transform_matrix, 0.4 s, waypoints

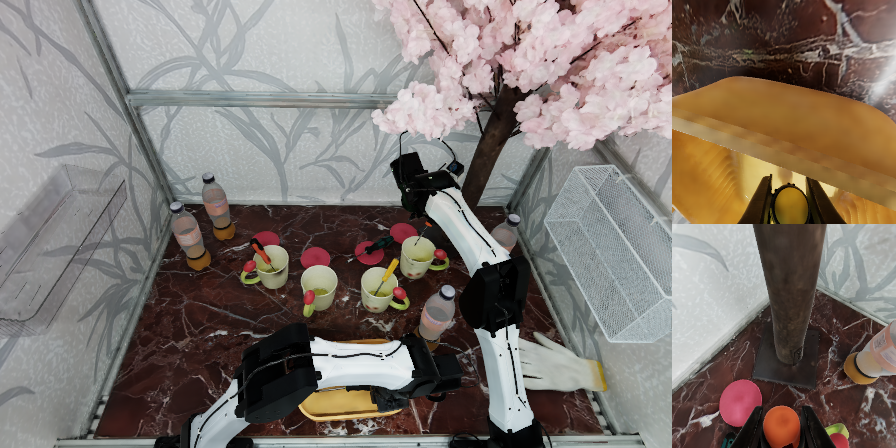R 534 -235 216, 53 -56 -64, -74 -67 -4, 25. L 139 -55 47, 29 20 -94, -93 -17 -32, 25. Camera -142 51 886, 67 -1 -74, 1 -100 2
right matrix: 0.404 -0.744 0.532 0.534 -0.493 -0.667 -0.558 -0.235 0.770 -0.037 -0.637 0.216; gripper: 0.025
left matrix: 0.221 -0.931 0.289 0.139 -0.966 -0.167 0.199 -0.055 -0.137 -0.323 -0.936 0.047; gripper: 0.025

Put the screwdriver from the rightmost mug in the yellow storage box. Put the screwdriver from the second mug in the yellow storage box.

right matrix: 0.405 -0.744 0.532 0.535 -0.493 -0.667 -0.558 -0.234 0.770 -0.036 -0.637 0.215; gripper: 0.000
left matrix: 0.229 -0.930 0.289 0.139 -0.963 -0.173 0.206 -0.053 -0.142 -0.325 -0.935 0.047; gripper: 0.000
